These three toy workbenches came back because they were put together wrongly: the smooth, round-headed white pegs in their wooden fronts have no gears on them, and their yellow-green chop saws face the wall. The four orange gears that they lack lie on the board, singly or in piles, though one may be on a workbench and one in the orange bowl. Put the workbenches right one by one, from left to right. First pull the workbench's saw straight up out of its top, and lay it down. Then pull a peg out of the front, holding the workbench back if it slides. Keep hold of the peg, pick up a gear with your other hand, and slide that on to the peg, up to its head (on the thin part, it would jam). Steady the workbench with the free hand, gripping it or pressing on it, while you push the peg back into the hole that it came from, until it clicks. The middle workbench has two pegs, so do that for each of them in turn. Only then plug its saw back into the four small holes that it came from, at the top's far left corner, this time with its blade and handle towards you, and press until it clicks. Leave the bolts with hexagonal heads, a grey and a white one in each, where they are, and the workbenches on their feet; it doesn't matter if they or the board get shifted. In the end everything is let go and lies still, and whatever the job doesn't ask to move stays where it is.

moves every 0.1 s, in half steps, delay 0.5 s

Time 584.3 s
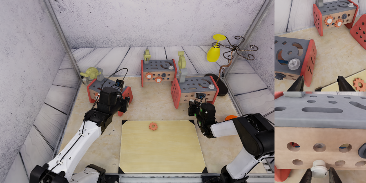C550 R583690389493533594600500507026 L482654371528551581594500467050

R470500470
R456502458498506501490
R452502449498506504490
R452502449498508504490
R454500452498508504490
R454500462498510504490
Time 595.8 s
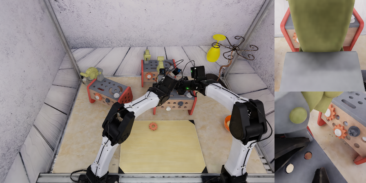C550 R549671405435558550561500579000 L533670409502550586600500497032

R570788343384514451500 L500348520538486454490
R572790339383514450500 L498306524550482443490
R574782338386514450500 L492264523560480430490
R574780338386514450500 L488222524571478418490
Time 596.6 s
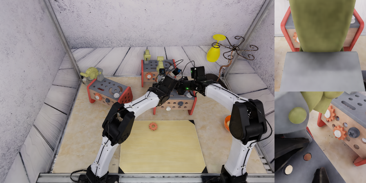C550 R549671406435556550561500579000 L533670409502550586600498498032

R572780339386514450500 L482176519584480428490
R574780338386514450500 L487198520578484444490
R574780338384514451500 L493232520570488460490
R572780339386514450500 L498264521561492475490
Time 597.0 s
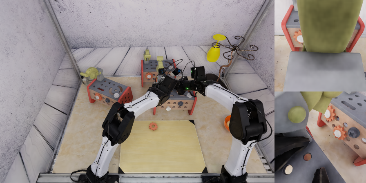C550 R549671406435556550561500579000 L533670409502550587600495500032

R570774343387514452500 L502316519546496481490
R568768350391514454500 L504368515529498489490
R558732377406512460500 L502412509516500495490
R546696404422512468500 L501454502504502502490
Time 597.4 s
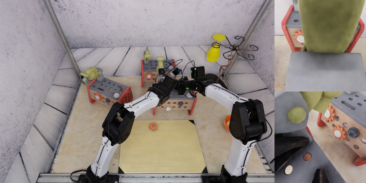C550 R549671406435556550561500579000 L533670409502550587600496500032

R535652429439510475500 L500460500501502502490
R523614458454506482500 L499466498500502503490
R514572472470504490500 L499466498
R504526492486502495500 L499466498
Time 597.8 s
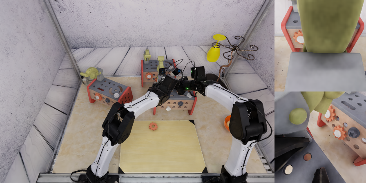C550 R549671406435556550561500579000 L533670409502550586600498499032

R502504499493502498500 L499466498
R500486503500500500500 L499466498
R500490503 L499466498
R500490503 L500466500506502501490
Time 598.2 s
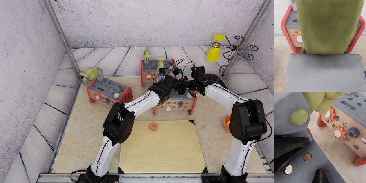C550 R549671406434556550561500579000 L533670409501552585600499499032

R500492503 L500468500506502501490
R501494502 L500472500507502500490
R501494502 L500472500506502498490
R501494502 L500474500
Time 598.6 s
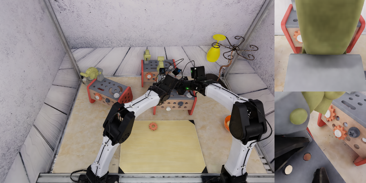C550 R549671406435557550561500579000 L533669409501553585600500499032

R501494502 L500476500
R498496501 L500476500
L500480500
L500484500504498495490
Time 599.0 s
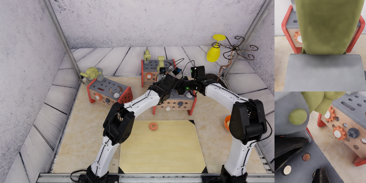C550 R549670406434556550561500579000 L533669409501553585600501498032

L500486500504498495490
L500486500504498495490
L500486500504498495490
L498488501504498495490
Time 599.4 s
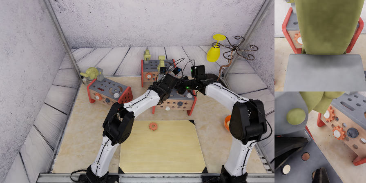C550 R549670406435557550561500579000 L533668409501552585600502497032

L498488501
L500488503
R502502503 L501490502
R502502503 L502490503
L502490503
L502490503
L504492502
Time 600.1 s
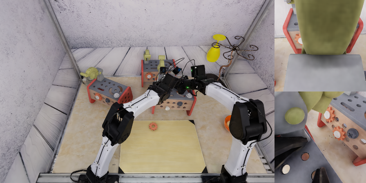C550 R549669406435557550561500579000 L533667409501552586600502497032

L502492503
L502492503
L502492503
L502492503
L502494503
L502494503
R498502501500498500500 L501494502
R497502500500496500500 L500496500500496497490
R491500502500488500500 L496500498500492497490
R486496501500480500500 L491506494500486497490
R482492499501470502500 L484510492500480497490
R481490494501464502500 L482516489498476497490
R480488490502460503500 L485520484496474498490
R482484486502458506500 L487520480496474498490
R482482486503456508500 L492520479496474498490
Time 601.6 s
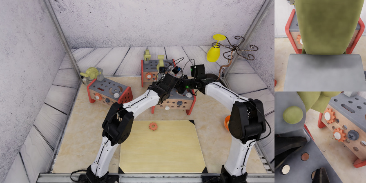C550 R548669407433556549559500581000 L532667409499551586600502500032

R482484486504456509500 L495524479494472499490
R481490484504456509500 L498530481494474499490
R482500483503456508500 L503540480494474502490
R483514478499460508500 L508550481494480502490
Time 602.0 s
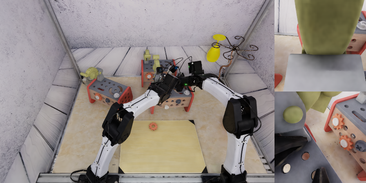C550 R543668408425556536543501590000 L527666408488549586599501514032

R485520474497462510500 L512556483492486503490
R490524470496470508500 L518556484491492504490
R493520470496476508500 L524548489492496503490
R497514475496484505500 L527542493
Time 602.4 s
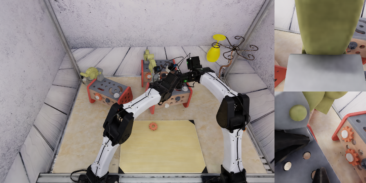C550 R539665409417551521524498597000 L523663407477548585596498527032

R499508478496488505500 L525536497
R498502484496492505500 L524532499
R499502486496494505500 L523532501
R498502487494494505500 L521532502
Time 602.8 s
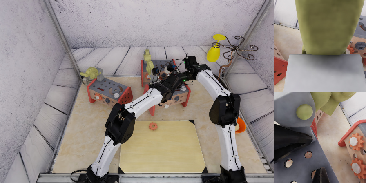C550 R537668408413549510510498599000 L521666405471550582594500533032

R499502488494496505500 L517532500
R495500486494496505500 L512530499
R493496488496496505500 L504522499
R490492487499496506500 L502516499
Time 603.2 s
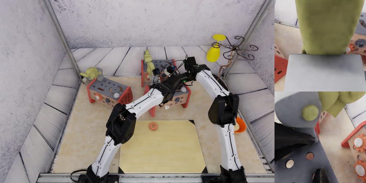C550 R537669407413549507507498600000 L522666404472550582594500533032

R490492487499496506500 L500514500
R490492487498496504500 L500512500
R492488489 L502508499
R492488489 L503508500
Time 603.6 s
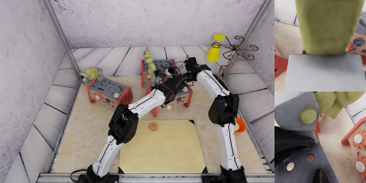C550 R539670407413549507508499600000 L524668404471550582594498534032

R493488490 L503508500
R494488492 L503508500
R494488492 L502508499
R494488492 L502506499
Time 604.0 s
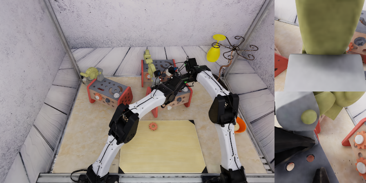C550 R539670407412547506507499600000 L524669404471550581594499535032

R492488493 L502506499
R501492502 L499508498
R518492517506506498500 L492508499
R525492524509508498500 L484508499
R525492524509508498500 L484508499495498504490
R520494520509506498500 L484508499
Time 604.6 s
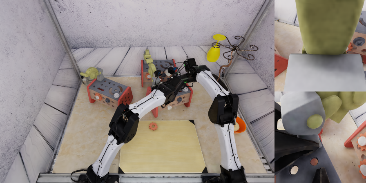C550 R536670403411546501503503600000 L525669405472550582594498534032

R510494513506504498500 L488508497
R501494504 L489508496
R497494500 L489508496
R496494498 L490506497
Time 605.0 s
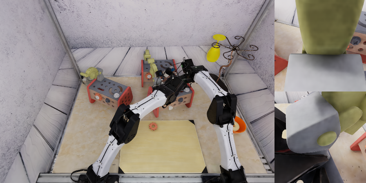C550 R536670403411546501503503600000 L527669404473549583595498533032

R497496500 L490506497
L492506496
L492504496
L493504498
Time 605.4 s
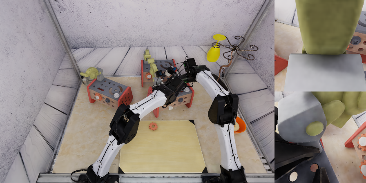C550 R538670405412547504505501600000 L526669404473549583595498532032

R500506500 L495504496
R502508499 L495504496
R503518498 L498502497
R505528496 L499502498
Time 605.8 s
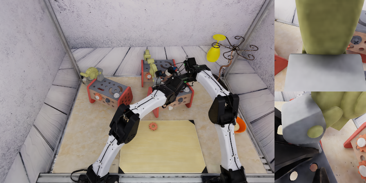C550 R538669405412547505505500600000 L526669404473550582594498533032

R511568492487504490500 L500502497
R518596491480506480500 L503500498
R531644482467510465500 L506498498
R545694474453514450500 L507498500
R561740458441516437500 L508486501506500501490
R577788443430518422500 L509472506509500498490
R588816427420518412500 L506438508521494492490
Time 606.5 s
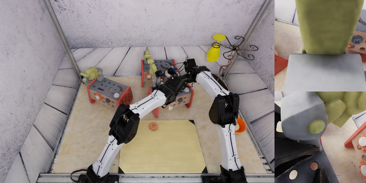C550 R538671405412546505505499600000 L526670404472550582594498533032

R601838415413518403500 L502402513531490485490
R600838413413516403500 L498366514543486478490
R602838412413516403500 L492330516555482469490
R602838412413516403500 L485294516564476462490
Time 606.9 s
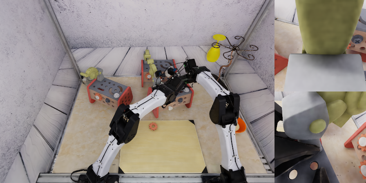C550 R538671405411546505505499600000 L526670404472551581594498533032

R602838412413516403500 L478260514575472454490
R602838412413516403500 L467224509585466447490
R602838412413516403500 L459190505596460438490
R602838412413516403500 L451170501602458437490
R602838412413516403500 L444148499608454435490
R602838412413516403500 L444148499606456441490
R600838413413516403500 L446148498603458448490
R600838413413516403500 L455176503594464455490
R600838413413516403500 L464204509585468464490
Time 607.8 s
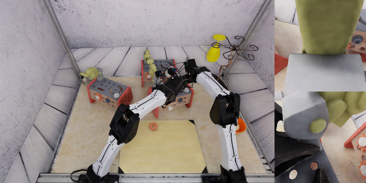C550 R538671405411546505505499600000 L526670404472551581594498533032

R600838413413516403500 L477260512569476472490
R600838413413516403500 L491406504523492488490
R592818422419516411500 L513582500476508515490
R584798432424516417500 L535692507447518532490
R567750450436514430500 L537708503442522533490
R552704469449514445500 L531686495445520526490
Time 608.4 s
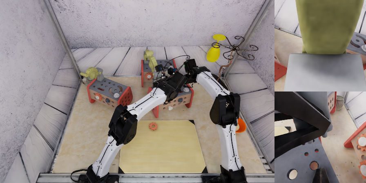C550 R538671405412546505505498600000 L524640406470530590590477537032

R537656480459510458500 L520622493462514516490
R524608489470508473500 L515568496478508507490
R514562495481504484500 L511540502490506503490
R502514499493500500500 L512530506494504499490
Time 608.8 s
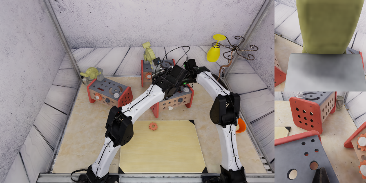C550 R538671405412546505505498600000 L524645405470535589591484537032

R498504501498498504500 L512526506
R496494501500496507500 L512526506
R496494501500496507500 L510524507
R496498501499496508500 L508522507
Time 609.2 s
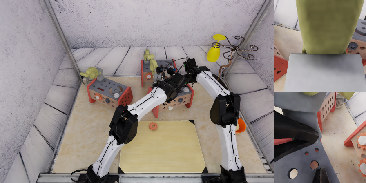C550 R538671405413549506506499600000 L526661403471549583594499533032

R496508498495496506500 L506516505
R498512497495496506500 L502504503
R498512497495496506500
R498518497494498505500
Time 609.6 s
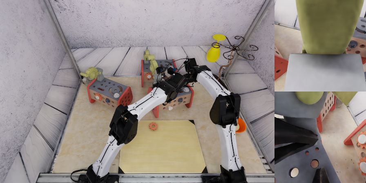C550 R538669405413549506507499600000 L526662403472550582595499532032

R498518497494498505500
R499520498494498502500
R502522499
R501522502
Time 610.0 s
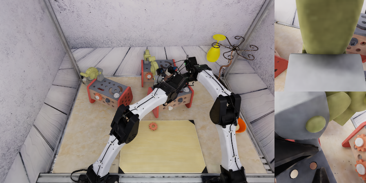C550 R538667405413548507506497600000 L527665404473550582595499532032

R501520502
R500514500
R500506497
hold
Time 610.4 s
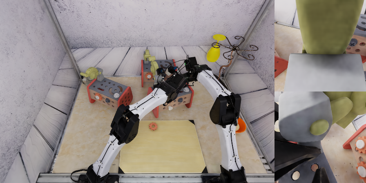C550 R538667405411546506505498600000 L527665404473550582595499532032

hold
R499496498
R500496500
R500494500
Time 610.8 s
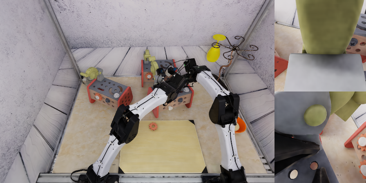C550 R538670405412546504505500600000 L527665404473550582595499532032

R502490499 L499492498
R503484500501500502500 L499488496
R506462501502500506500 L500474480
R511440502504500512500 L502462466
R512424499505502514500 L496450448495500496490
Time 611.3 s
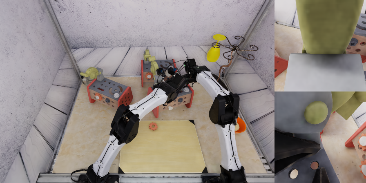C550 R538670405412547504505501600000 L527665404473550582595499532032

R511422494504504512500 L488438434494502492490
R498438481501510502500 L461440424478512481490
R487442470502514493500 L436450423464520472490
R480452453506524481540 L418488416447530459490
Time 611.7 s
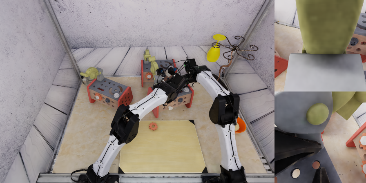C550 R538668404411546504505501600000 L527666403472551581595501532032

R473462453513532473540 L409522418440536452490
R471474444515542469538 L427564402438546446490
R479476448520550470513 L461582390442552439490
R496476451524562475507 L497582375450558430490
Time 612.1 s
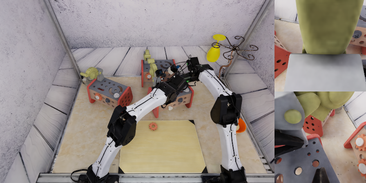C550 R540666402410544505508506599000 L522662393477560576596502528032

R507472452527570480500 L518570370460558423490
R518472457532580489500 L527550365471556417490
R524474462535586497500 L527538358474552415490
R537488475537592510500 L528528353481550414490
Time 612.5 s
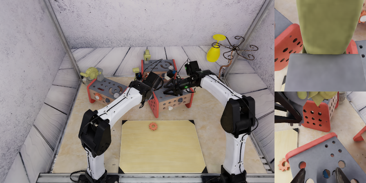C550 R536667387419558513520506598051 L500671379498584554598490519032

R546500488540594520500 L535514352490550410490
R556512505544594532500 L539504364500546413490
R560514518545592541500 L539498379505542416490
R560504530549584549500 L539496419510534430490
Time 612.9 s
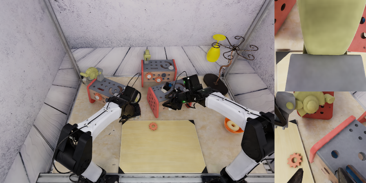C550 R537671370435567536546496589051 L494688356535589529592462507032

R556488535549576553500 L536498448512528446490
R541464552548562551500 L533496481515522459490
R526456558543550545500 L530498497516518471490
R507442570539536539500 L525498504512512479490
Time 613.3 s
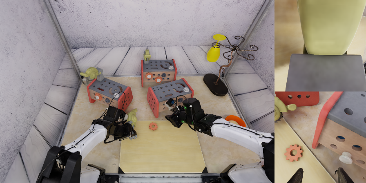C550 R543684360450563559571490570051 L493697335563576515577436501032

R496438575533526531500 L521494505511510482490
R491440569528518524500 L520488503510510483490
R490438567525516521500 L516488498504510485490
R494438552523514518500 L514488495502508489490
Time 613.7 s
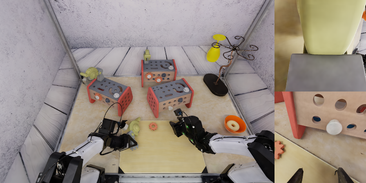C550 R552696360466550580590493543051 L495703325578561509562422495032

R497444540519512516500 L511488492500508490490
R500450530516510515500 L511488492500508490490
R500452527515510514500 L511488492500508490490
R499454526515510514500 L511490492500506490490
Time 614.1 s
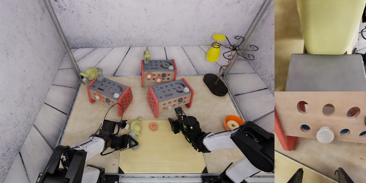C550 R550696367467543584593496538051 L496704327581558510559420491032

R498454524515510514500 L508490494501504492490
R498458521514510512500 L506492495501504494490
R504472515510508507500 L504494499
R503486508505504504500 L503496500
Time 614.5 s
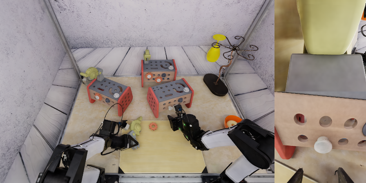C550 R550695369467541585593497537051 L496704327581558510559420490032

R502494503
R502500499
hold
hold
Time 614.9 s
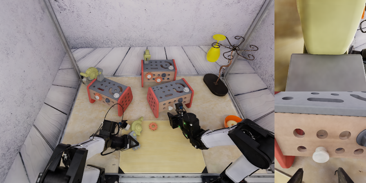C550 R549690372468534588594500534051 L497703326583555508555417489032

R500502500 L500500503500500500520
R500502503 L500500503500500500520
R497502510 L500498503500500500516
R494504515
R490506520499500498500
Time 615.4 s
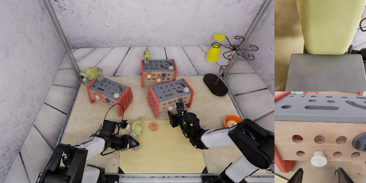C550 R549689372469533589594501533051 L498702326584554508555417489032

R489512518
R491510514 L499504498494498509500
R496510511 L500504500491498514500
R496508505 L491504502486498525500
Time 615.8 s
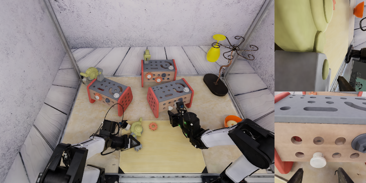C550 R549688373469532590595501532051 L498702326584554508555417488050

R497510502 L481508502483496535500
R496510501 L461510494483496535500
R497510500 L446512485483498530500
R497508500 L438502476487498522500
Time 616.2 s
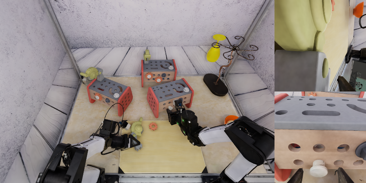C550 R548689376470532590595501532051 L498702326583555507555418488050

R497506500 L437486475489498516500
R497506500 L448462474491502512500
R496504498 L461440474493504510500
R496504498 L474444472493504508500
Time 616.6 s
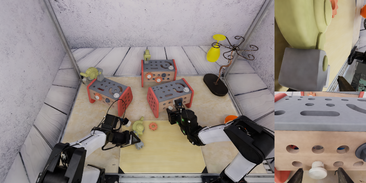C550 R548689377470533590595501531051 L497700329577563505563423491050

L482456469490502507500
L485484466488500507500
L489498471486500505500
L490504480489498506500
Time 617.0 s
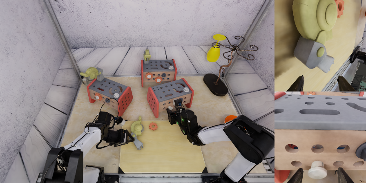C550 R548690377470533590595501531051 L489695329574567505567426494050

L492504486494498505500
L493504490495498504500
L493504490496498505500
L492504493
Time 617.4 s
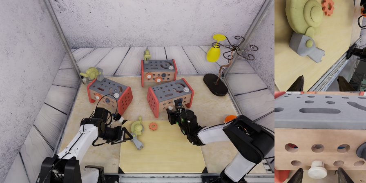C550 R548690377470533590595501531051 L487688327573568503568427493050

L494504495
L495504496
L497502500
hold
